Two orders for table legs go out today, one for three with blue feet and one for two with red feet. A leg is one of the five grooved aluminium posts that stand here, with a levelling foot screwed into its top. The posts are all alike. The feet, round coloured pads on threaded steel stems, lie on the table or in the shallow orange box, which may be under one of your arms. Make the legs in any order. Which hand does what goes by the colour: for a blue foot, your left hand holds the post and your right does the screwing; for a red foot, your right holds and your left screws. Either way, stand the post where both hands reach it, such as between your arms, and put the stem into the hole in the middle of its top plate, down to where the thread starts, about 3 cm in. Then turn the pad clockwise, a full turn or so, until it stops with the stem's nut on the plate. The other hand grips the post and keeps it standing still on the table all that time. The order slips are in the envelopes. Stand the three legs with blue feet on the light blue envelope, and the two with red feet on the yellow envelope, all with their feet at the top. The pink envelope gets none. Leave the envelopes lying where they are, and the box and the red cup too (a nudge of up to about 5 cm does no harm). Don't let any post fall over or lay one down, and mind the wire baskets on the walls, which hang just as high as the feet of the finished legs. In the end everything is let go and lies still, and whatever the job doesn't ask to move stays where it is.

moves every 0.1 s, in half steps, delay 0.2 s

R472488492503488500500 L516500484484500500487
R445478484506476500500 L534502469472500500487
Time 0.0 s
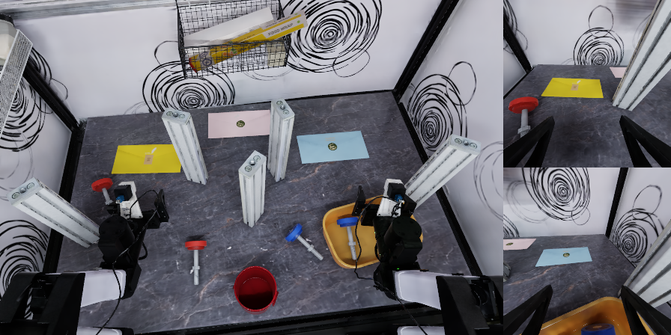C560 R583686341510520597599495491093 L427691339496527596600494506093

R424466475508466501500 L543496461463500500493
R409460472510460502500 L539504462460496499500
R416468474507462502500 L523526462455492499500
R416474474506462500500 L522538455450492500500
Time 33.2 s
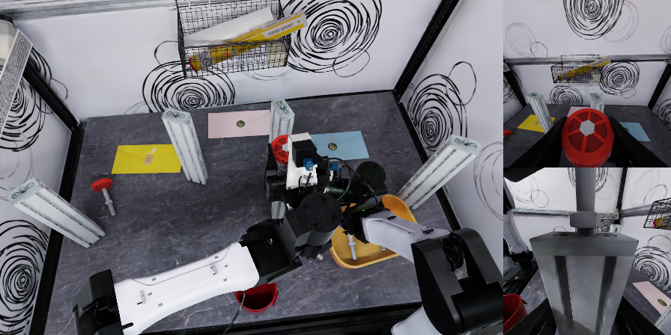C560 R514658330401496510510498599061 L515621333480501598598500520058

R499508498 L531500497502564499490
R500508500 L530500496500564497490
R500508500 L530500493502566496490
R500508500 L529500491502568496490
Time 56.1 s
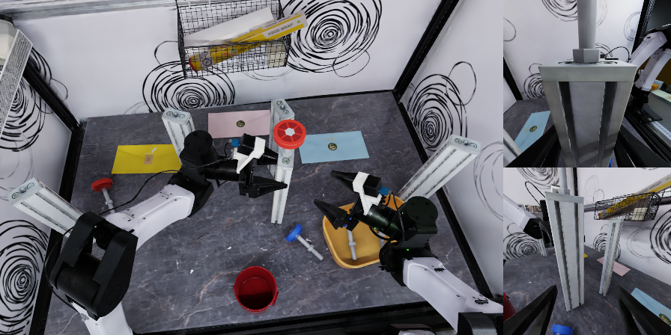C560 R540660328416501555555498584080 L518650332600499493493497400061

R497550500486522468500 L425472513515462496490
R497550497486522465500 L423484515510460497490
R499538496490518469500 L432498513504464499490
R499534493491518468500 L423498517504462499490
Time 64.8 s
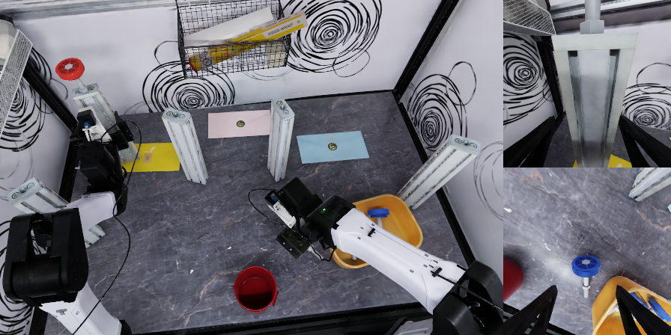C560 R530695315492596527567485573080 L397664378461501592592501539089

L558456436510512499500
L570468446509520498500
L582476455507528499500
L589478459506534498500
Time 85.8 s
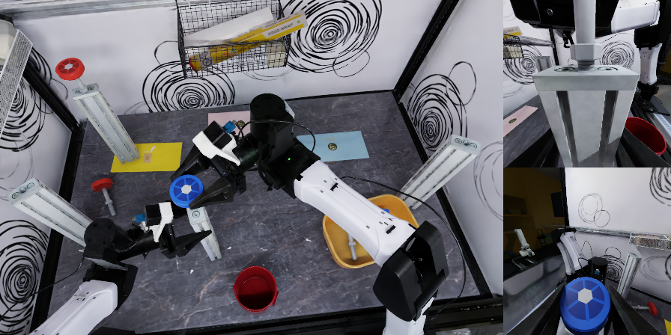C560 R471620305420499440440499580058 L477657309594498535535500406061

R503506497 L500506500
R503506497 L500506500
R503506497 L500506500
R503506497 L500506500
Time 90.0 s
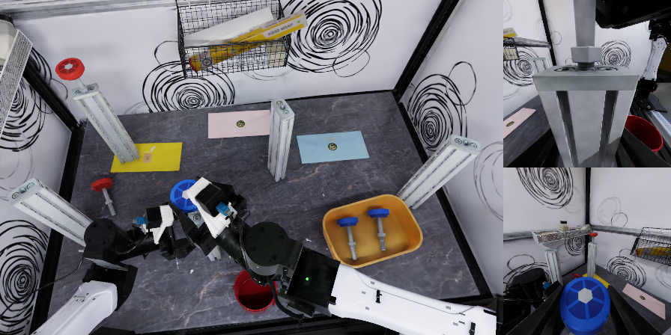C560 R472620306424498565565498576058 L477657307595498532532502405061

R522502523496572501490 L496506508494496500490
R524502519496572501490 L498506507494496500490
R526502515497570503490 L498506507494496500490
R526502512497570503490 L498506507
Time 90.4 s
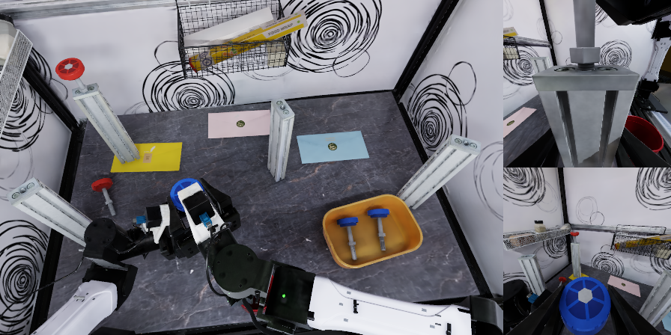C560 R473621307449499586586499551058 L477657308594498533533502406061

R526502509498570501490 L498506504
R526502507498570501490 L498506504
R519502505498562501490 L498506504
R514502504498556501490 L498506504
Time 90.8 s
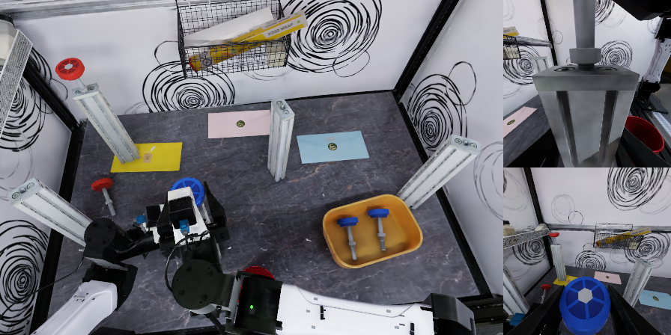C560 R473621308476499597597499524058 L477657308594498533533501406061

R507502502498552501490 L498506504
R506502500498540501490 L500506503
R506502498500526500490 L500506500
R505502496501514502490 L500506500
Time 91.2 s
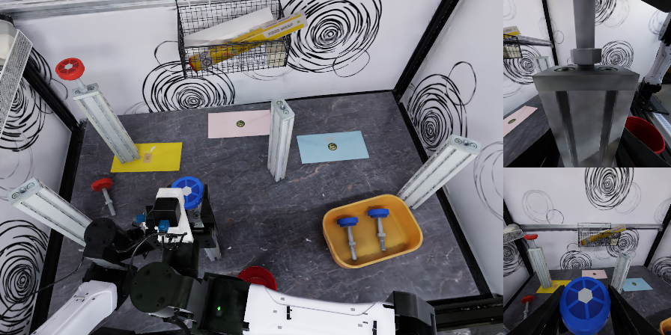C560 R473621309501500600600499499058 L477657308594498534534500406061

R502502496501508502490 L500506500
R503502497501508502490 L500506500
R502502496501510502490 L500506500
R502502496501508502490 L500506500
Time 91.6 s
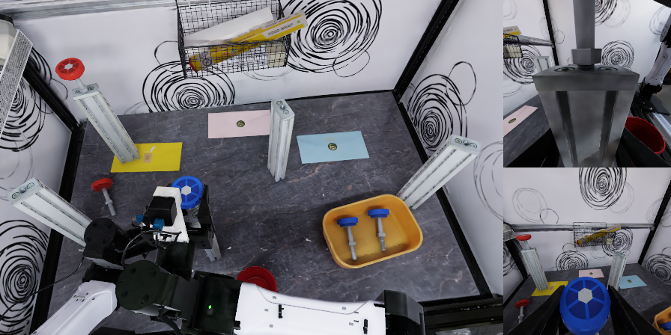C560 R473621309505500600600499495058 L477657308594498535535500406061

R503502497501508502490 L500506500
L500506500
L500506500
L501506502
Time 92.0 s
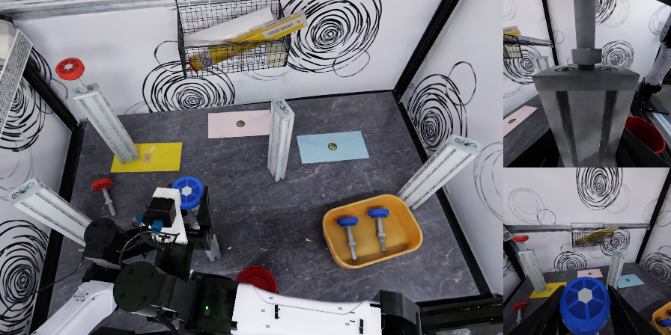C560 R473621308508500600600500492058 L477657308594498534534500406061

L501506502
L500506503
R500488500 L500506503
R500476500 L500506503
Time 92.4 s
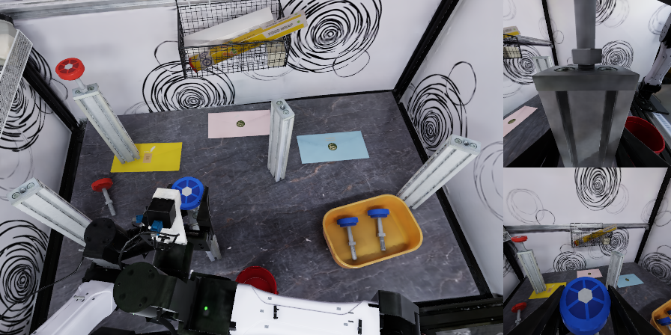C560 R474621308509500600600500491058 L477657308594498534534501406061

R500476500499498498522 L500506503
R500476500500496500522 L500506503
R500476500498494501518 L501506502
R501474502501494507500 L500506503
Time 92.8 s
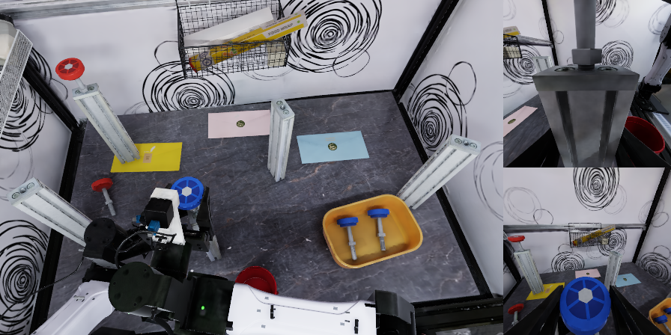C560 R474621308512499599599499488061 L477657308594498534534501406061

R503474503501494510500 L500506503
R503472503501496510500 L500506503
R503474503501496510500 L501506502
R493474504501480510500 L500506503
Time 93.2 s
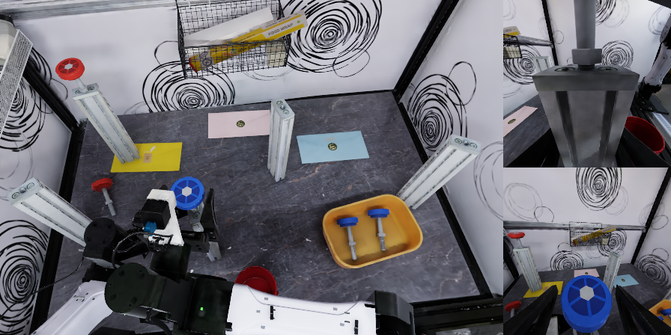C560 R473621308511500599599495489079 L477657308594498534534501406061

R481482503501464507500 L500506503
R486486502501452504513 L500506503
R492480499502446506513 L501506502
R495476497502442509507 L501506502
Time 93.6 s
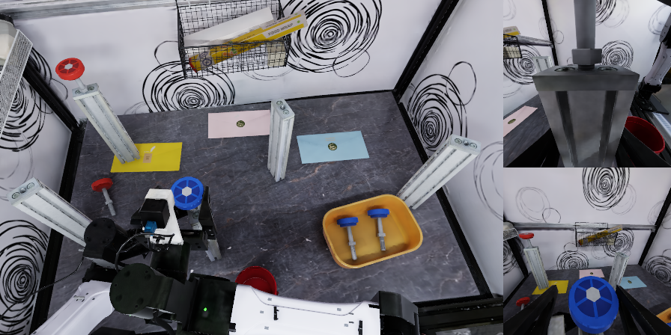C560 R471621308501500600600497499082 L477657308594498534534501406061

R496474498502442509500 L500506503
R494478500502442509500 L500506503
R492484496502440506500 L500506503
R489488493504440505500 L500506503
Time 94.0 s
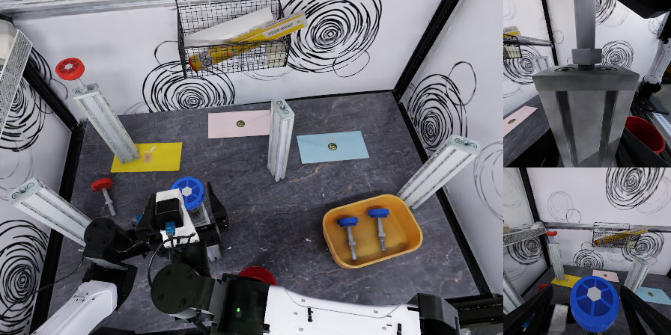C560 R470620307474501597597498526091 L477657308594498534534501406061

R488488489504440505500 L500506503
R490486485504438505500 L500506503
R491486484504438505500 L500506503
R495484481504436505500 L500506503
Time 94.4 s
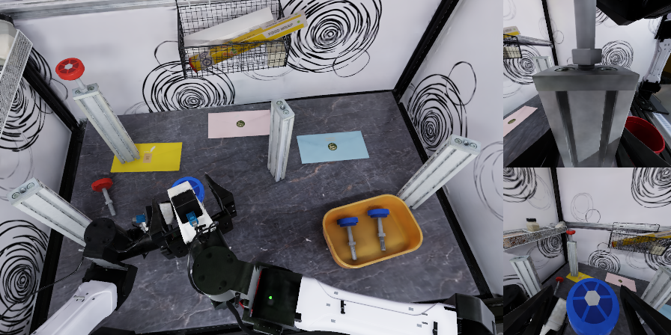C560 R470621308452502588588499548091 L477657308594498534534501406061

R493484480504436505500 L501506502
R495486475504436505500 L501506502
R494490471505436503500 L500506503
R496494470505434503500 L500506503
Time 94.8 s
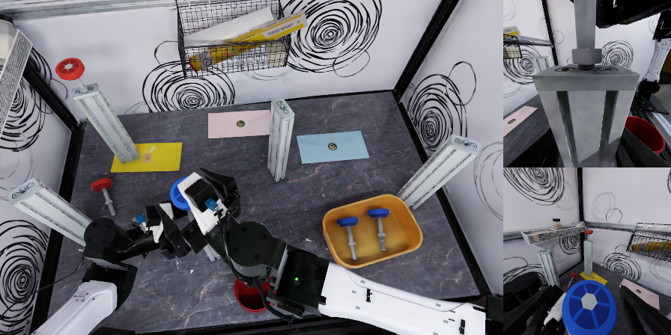C560 R470621308430502571571500570091 L477657308594498534534501406061

R497492469507434505500 L500506503
R500490469507434505500 L500506503
R502488465507434505500 L500506503
R500488463508434506500 L500506503
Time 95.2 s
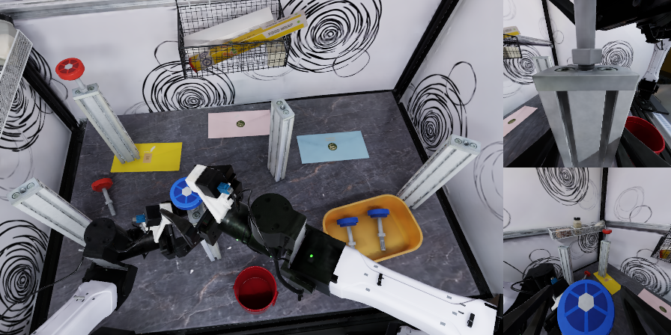C560 R470621308411503546546501589091 L477657308594498534534501406061

R500490466508434506500 L501506502
R498490470507434505500 L500506503
R500490472507434505500 L500506503
R502486472508434506500 L500506503
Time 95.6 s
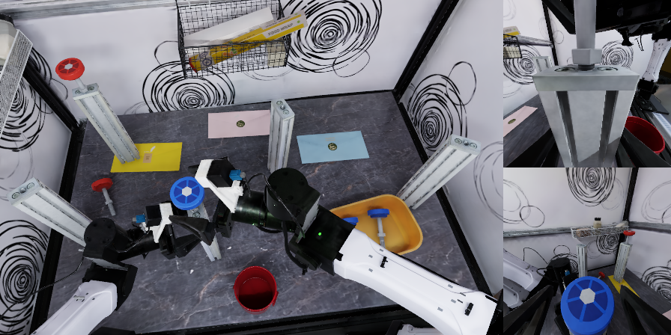C560 R471622306402502522522502598091 L477657308594498534534501406061

R507488471508434506500 L501506502
R509490474508436506500 L500506503
R511494475507436505500 L500506503
R513494476507436505500 L500506503
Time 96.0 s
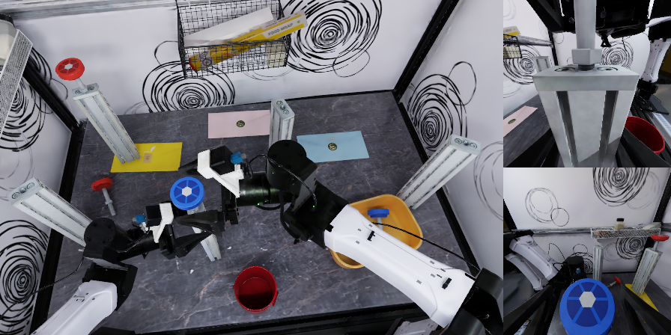C560 R470621305400501492492503600091 L477657308594498534534501406061

R516496479505436503500 L501506502
R514498486504442502500 L501506502
R510502494503450500500 L500506503
R507506499502454499500 L500506503
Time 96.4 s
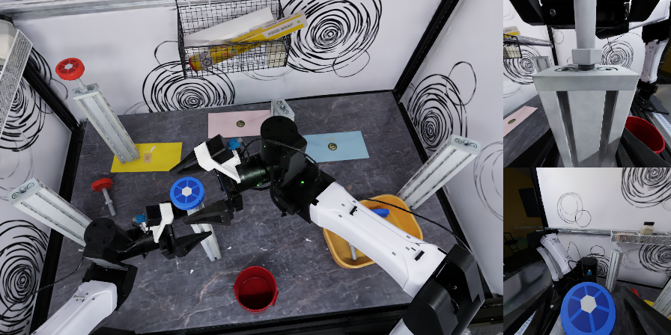C560 R470620304407499464464501593091 L477657308594498534534501406061

R508510501499468498500 L500506503
R508512501497480497500 L500506503
R511512501497490497500 L500506503
R508508504 L500506503
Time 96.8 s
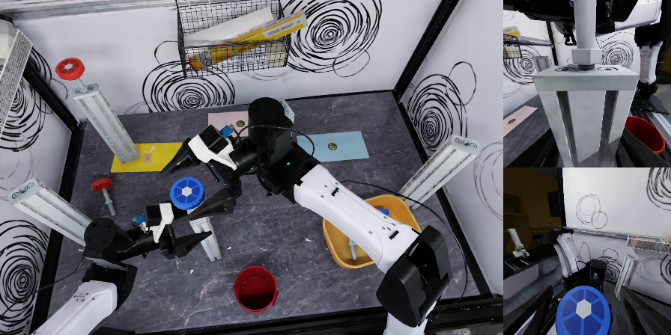C560 R470619304418499443443497582091 L477657308594498534534501406061

R504508507 L501506502
R503508510 L500506503
R502506509 L500506503
R501506507 L500506503
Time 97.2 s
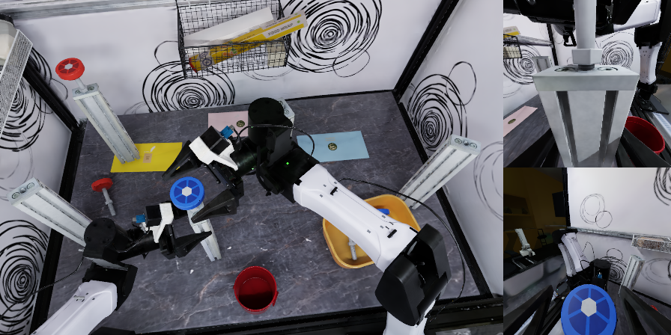C560 R471620303420499439439498580091 L477657308594498534534501406061

R498504504 L501506502
L501506502
L500506503
L500506503
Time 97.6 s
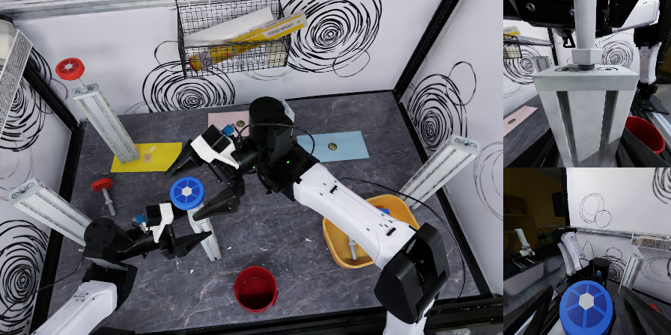C560 R471620304420499440440499580091 L477657308594498534534501406061

L500506503
R500500500500502500460 L500506503
R500500500500502500460 L500506503
R500500500499500498466 L500506503
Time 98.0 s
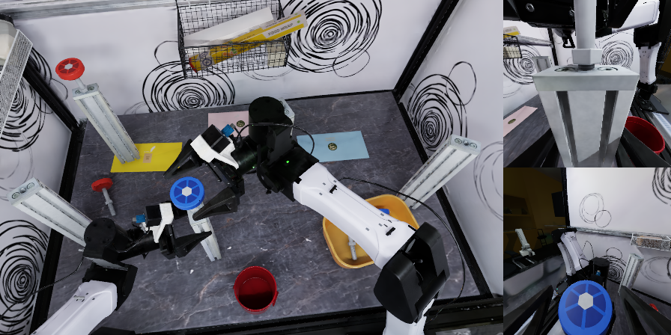C560 R471620304420499440440499580082 L477657308594498534534501406061

R502500499499500498481 L500506503
R502500499499500498482 L500506503
R502498499500500500482 L500506503
R495500509499516498490 L500506503
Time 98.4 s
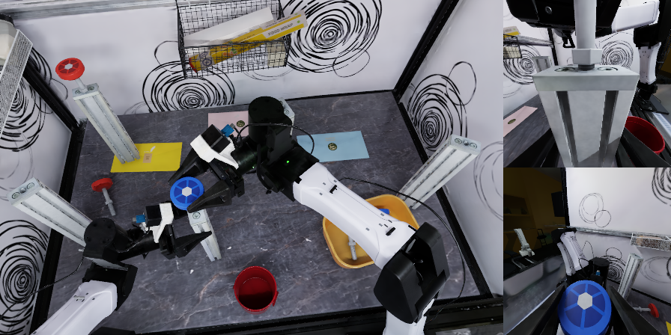C560 R471620304420499440440499580058 L477657308594498534534501406061

R490500519499534498490 L500506503
R493500519498548501490 L500506503
R495500519498560501490 L500506500
R498500523498562501490 L500506500
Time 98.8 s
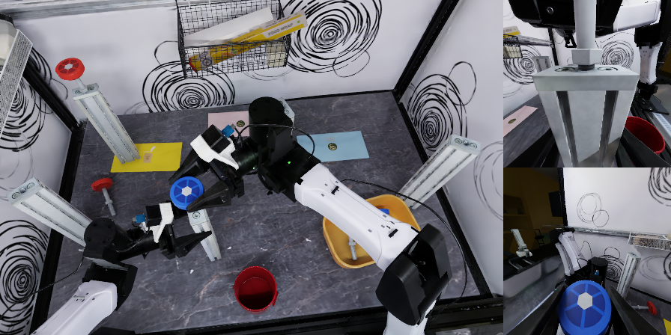C560 R471620304417499444444499583058 L477657308594498534534500406061

R499502524498562501490 L501506502
R501500523498562501490 L500506503
R504500523497564500490 L500506503
R505500525497566500490 L500506503
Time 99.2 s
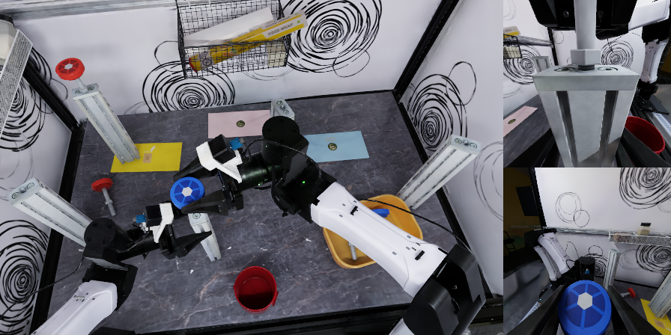C560 R470621305405499469469499595058 L477657308594498534534501406061

R506500523497566500490 L500506503
R509500526497566500490 L500506503
R512500527498566501490 L500506503
R515500527498568501490 L500506503
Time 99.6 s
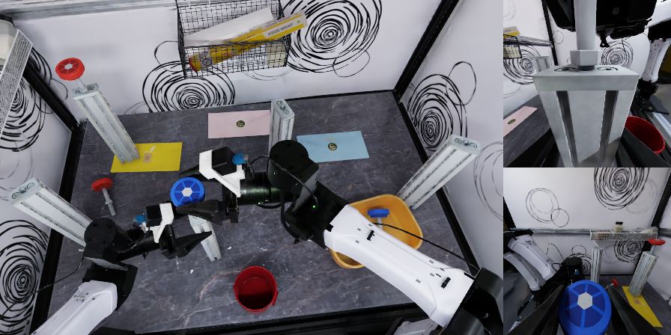C560 R470621306400499493493499600058 L477657308594498534534501406061

R518500527498568501490 L500506503
R519500526497568503490 L500506503
R521500525497568503490 L500506503
R522500523497568503490 L500506503
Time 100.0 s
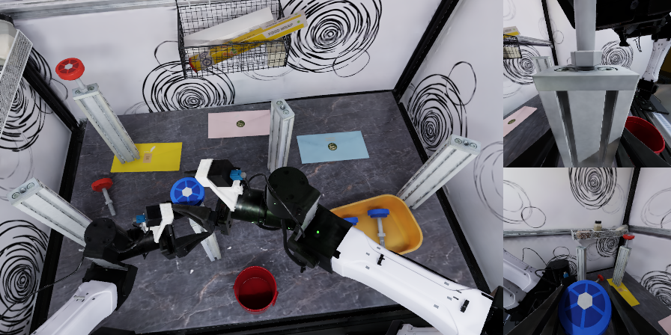C560 R470621307402499521521499598058 L477657308594498534534501406061

R524500522498568501490 L500506503
R525500521498568501490 L500506503
R528500518498568501490 L498506501
R528502518497568503490 L500506503
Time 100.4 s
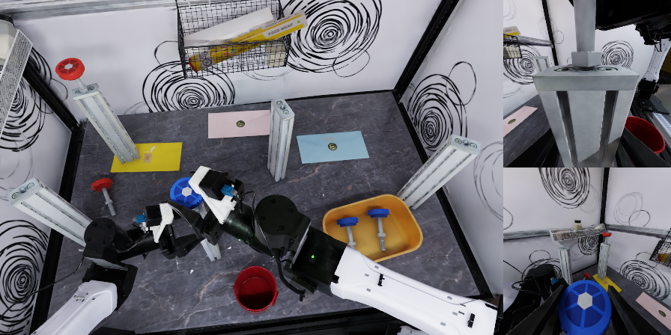C560 R470621308414500551551499586058 L477657308594498534534501406061

R527502519497568503490 L498506504
R528502521497570503490 L498506507494496500490
R528502518497570503490 L498506507494496500490
R528502515498568501490 L498506507494496500490
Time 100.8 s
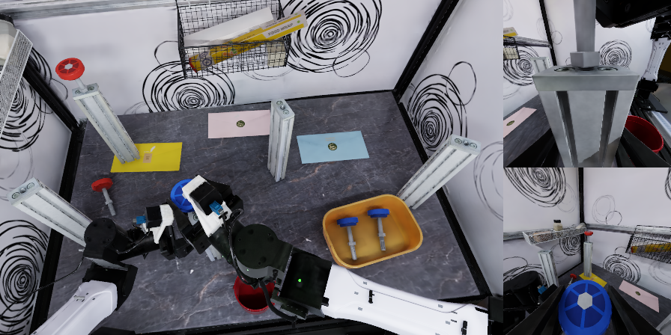C560 R471621308432500573573499568058 L477657307594498533533502406061

R529502512498568501490 L497506505
R529502510500568503490 L498506504
R531502508500568503490 L498506504
R529502504498566501490 L498506504
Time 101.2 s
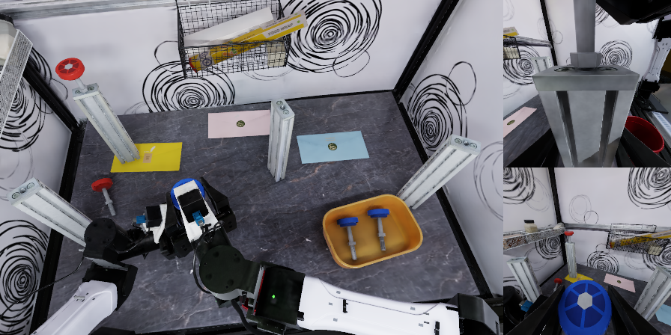C560 R472621309456500590590499544058 L477657308594498533533501406061

R531502503498566501490 L498506504
R524502501498558501490 L498506504
R516502497500552500490 L500506503
R510502497500548500490 L500506503
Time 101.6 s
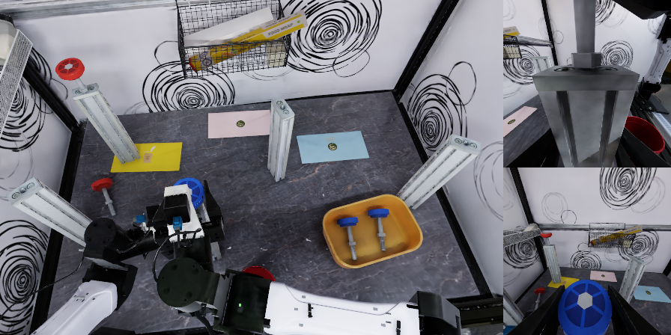C560 R473621309485500599599500515058 L477657308594498534534501406061

R507502496500534500490 L498506501
R509502495500520500490 L500506500
R506500492500508500490 L500506500
R505500493 L500506500
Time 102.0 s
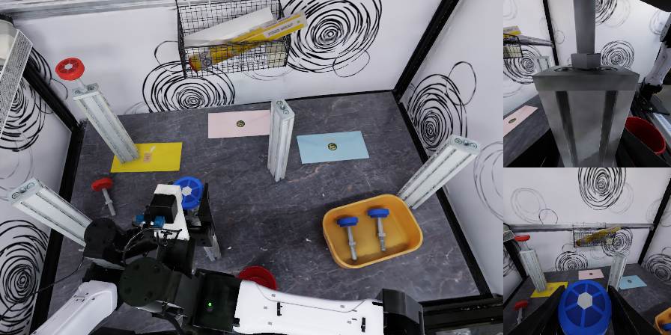C560 R473621310506500600600500494058 L477657308594498535535500406061

R505500493 L500506500
R505500493 L500506500
R505500493 L500506500
R505500493 L500506500
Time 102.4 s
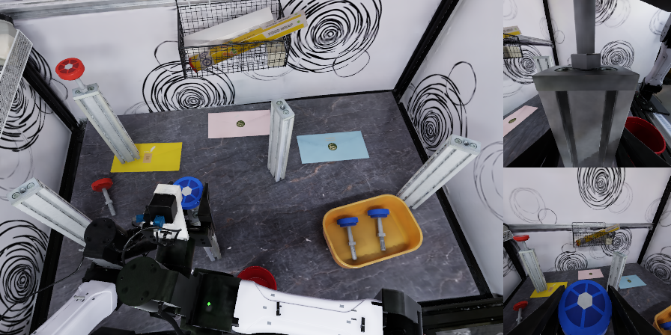C560 R473621310507500600600500493058 L477657308594498535535500406061

R503500495 L500506500
R503500497 L500506500
R503500497 L500506503
L500506503
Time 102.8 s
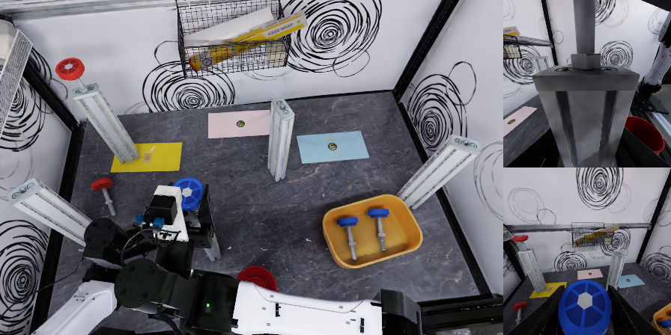C560 R474621309508500600600500492058 L477657308594498534534501406061

L500506503
L498506504
L498506504
R500498500 L498506504
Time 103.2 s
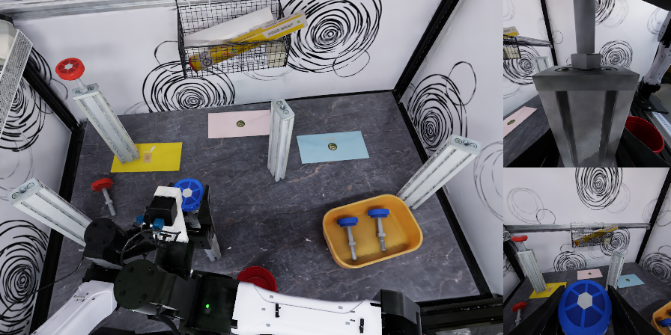C560 R474621309508500600600500492058 L477657308594498533533501406061

R500496500 L498506504
R500496500500500500523 L498506504
R500496500500500500523 L498506504
R498496501500500500518 L498506504
R493494504 L498506504
R490494503500494506500 L498506504
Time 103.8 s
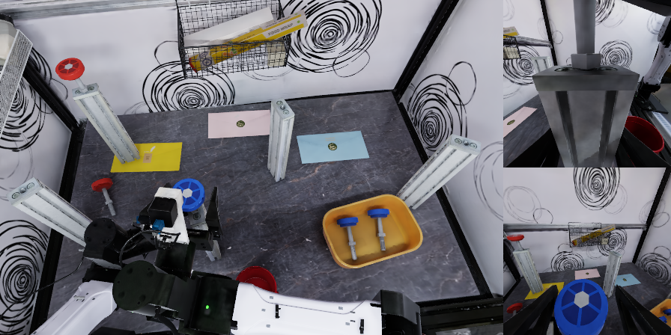C560 R475621309511500599599498489078 L477657308594498533533501406061

R488498505500494506500 L498506504
R476500502500476503500 L498506504
R464504501500462503500 L498506504
R470504499501450502513 L498506504
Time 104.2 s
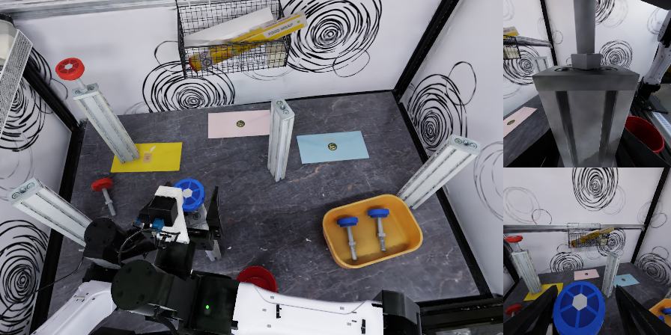C560 R475620309511500599599498489079 L477657308594498533533501406061

R485486494502444506513 L498506504
R486484493503438503508 L500506503
R485480492502436506500 L500506503
R489474493502438509500 L500506503
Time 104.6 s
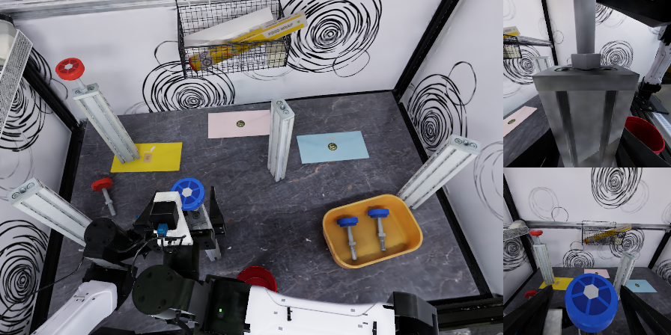C560 R472623308494501600600497506091 L477657308594498534534501406061

R495470494502438512500 L500506503
R495470491502438512500 L500506503
R494472487502436512500 L500506503
R493474485503436510500 L500506503
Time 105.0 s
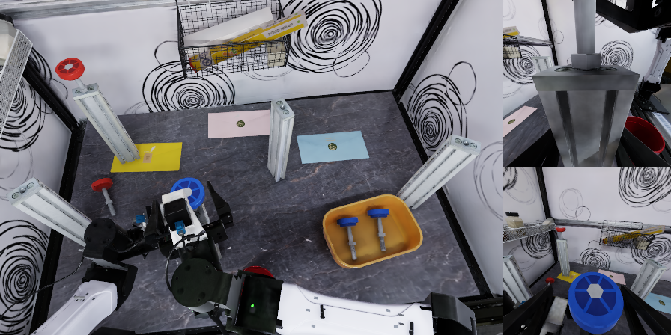C560 R470624307465502594594496535091 L477657308594498534534501406061

R493476482503436510500 L500506503
R493476480503436510500 L500506503
R495474475503434510500 L500506503
R497472471505434509500 L500506503
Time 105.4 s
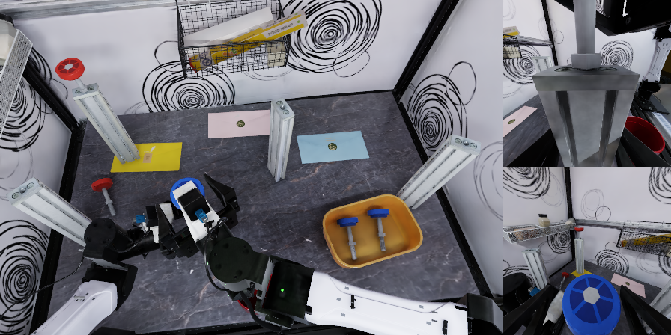C560 R470624308438503579579498562091 L477657308594498534534501406061

R499470467505434509500 L500506503
R500472466505432509500 L500506503
R502476465505432509500 L500506503
R503480463504432507500 L500506503
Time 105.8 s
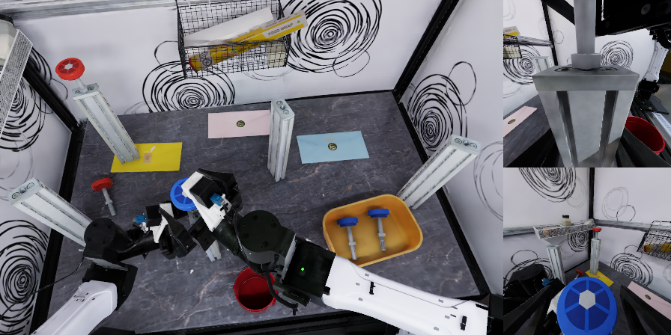C560 R470624308421504561561499579091 L477657308594498534534501406061

R505480459506432508500 L500506503
R504480458506432508500 L500506503
R503480461506432508500 L500506503
R500480463506432508500 L500506503
